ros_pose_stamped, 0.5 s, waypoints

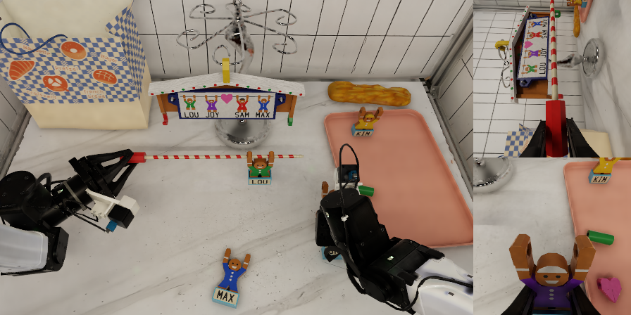R 298 -198 85, 75 -4 -67, -3 -100 3, 36. L 374 206 154, 67 -74 0, -4 -4 -100, 20. Camera 4 5 714, 56 -1 -83, -1 -100 1
right_pose: {position: {x: 0.2984, y: -0.1980, z: 0.0850}, orientation: {x: 0.912, y: -0.008, z: 0.409, w: 0.019}}
right_gripper: {position: 0.0358}
left_pose: {position: {x: 0.3741, y: 0.2063, z: 0.1539}, orientation: {x: -0.272, y: 0.653, z: -0.667, w: 0.234}}
left_gripper: {position: 0.0198}

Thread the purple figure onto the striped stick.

right_pose: {position: {x: 0.3476, y: -0.1883, z: 0.1264}, orientation: {x: 0.830, y: 0.001, z: 0.557, w: 0.018}}
right_gripper: {position: 0.0000}
left_pose: {position: {x: 0.3737, y: 0.2057, z: 0.1533}, orientation: {x: -0.270, y: 0.653, z: -0.667, w: 0.235}}
left_gripper: {position: 0.0000}
